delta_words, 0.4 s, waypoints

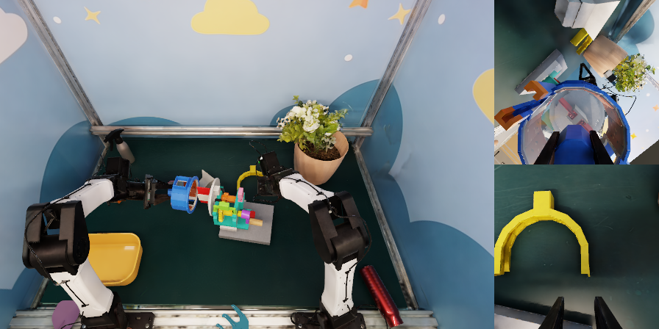R 88 829 563, -4 86 50, 100 4 2, 32. L -251 754 493, 91 36 22, 12 -71 70, 30. Camera 898, 0 77 63, 100 0 0

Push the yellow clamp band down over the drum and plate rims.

R right 5 down 9 away 18 tipright 2 close 1 L up 2 cw 1 close 30
